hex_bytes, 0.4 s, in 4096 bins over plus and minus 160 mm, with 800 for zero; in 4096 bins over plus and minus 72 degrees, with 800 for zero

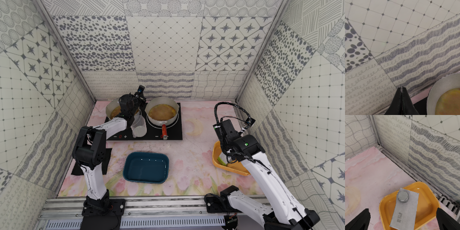R 318 602 360, 58 57 59, 72 -1 -70, 93. L -184 635 699, 23 4 97, 89 41 -22, 4. Camera 890, 1 78 63, 100 -1 0

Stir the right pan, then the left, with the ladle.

8008008008008008000007E68216187F580A826FFF
